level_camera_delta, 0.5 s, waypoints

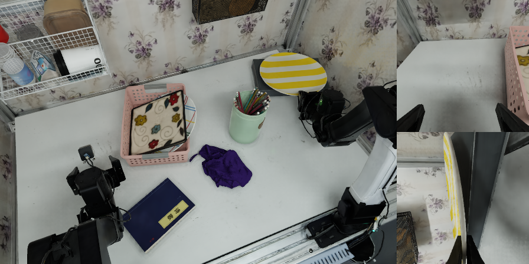R 374 715 654, -10 31 95, 3 95 -31, 4. L -301 690 355, -41 37 83, 91 6 42, 88. Camera 779, 0 83 56, 100 0 0

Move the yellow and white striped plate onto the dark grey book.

R502510500502501500496 L500500500
